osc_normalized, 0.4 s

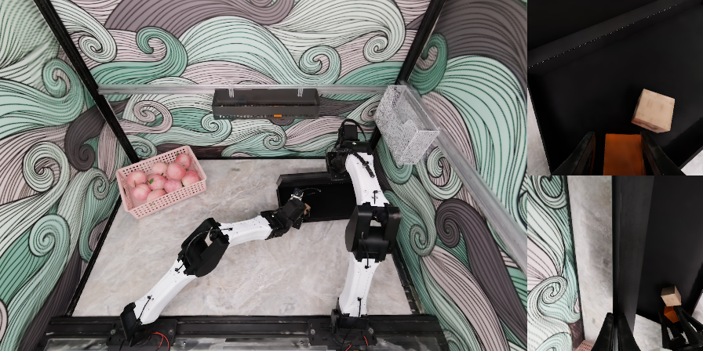R 497 -323 192, 46 5 -88, -88 -8 -47, 4. L 424 -196 25, 70 -36 -62, -45 -89 1, 41. Camera -124 -68 902, 65 0 -76, 0 -100 0

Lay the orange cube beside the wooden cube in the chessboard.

[0.000, 0.000, 0.000, 0.000, 0.000, 0.000, 0.99, -0.010, -0.009, 0.004, 0.002, -0.004, 0.001, 0.14]
